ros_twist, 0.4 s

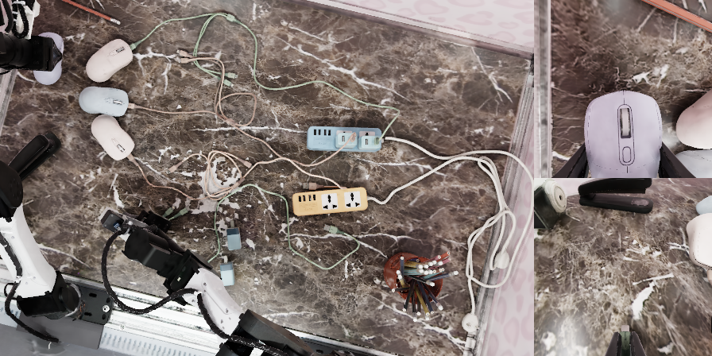R 197 219 26, 27 74 -61, 94 -35 -1, 10. L 493 470 51, 22 -12 -97, 14 -98 15, 58. Camera 305 -52 1169, 4 0 -100, 24 -97 1

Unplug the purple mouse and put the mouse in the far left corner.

right_twist: {linear: {x: 0.000, y: 0.001, z: -0.009}, angular: {x: -0.02, y: 0.00, z: -0.04}}
right_gripper: {position: 0.000}
left_twist: {linear: {x: 0.014, y: 0.003, z: -0.029}, angular: {x: 0.01, y: -0.01, z: 0.02}}
left_gripper: {position: 0.018}
